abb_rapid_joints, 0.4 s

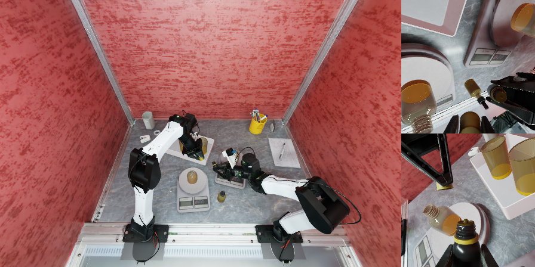R joints 31 84 29 32 -35 17, 271 -27 126, 35 88 -33, 75 -47 -47, 25. L joints -25 115 109 -82 33 -27, 310 56 166, -22 -50 -84, 9 -86 49, 20. Camera -129 55 872, 65 0 -76, 0 -100 0
T_ROB_R: MoveAbsJ [31.5,84.3,29.2,32.4,-34.9,17.4], vmax, fine, tool0;
T_ROB_R: g_MoveTo 24.6;
T_ROB_L: MoveAbsJ [-24.8,115.3,108.7,-81.9,33.3,-27.4], vmax, fine, tool0;
T_ROB_L: g_MoveTo 20.3;

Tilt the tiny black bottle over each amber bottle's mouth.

T_ROB_R: MoveAbsJ [37.8,85.7,26.0,40.6,-23.5,13.1], vmax, fine, tool0;
T_ROB_R: g_MoveTo 9.8;
T_ROB_L: MoveAbsJ [-27.2,116.1,110.4,-80.6,34.4,-29.0], vmax, fine, tool0;
T_ROB_L: g_MoveTo 7.3;
